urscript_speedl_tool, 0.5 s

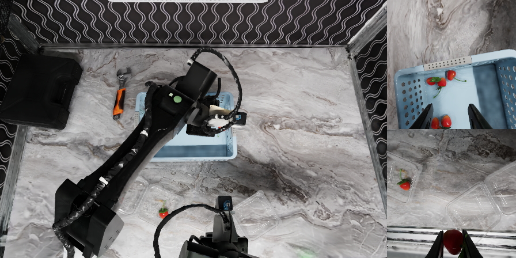R 63 646 -59, -11 96 24, 99 12 -1, 23. L 69 652 243, 48 87 13, -14 23 -96, 44. Camera 772, 2 95 32, 100 -2 0

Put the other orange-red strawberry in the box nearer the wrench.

speedl(in_tool([-0.010, -0.004, -0.002, 0.00, -0.01, 0.00]), a=5) # right
rq_move(207) # right
speedl(in_tool([0.004, -0.010, 0.005, 0.00, 0.01, -0.01]), a=5) # left
rq_move(137) # left
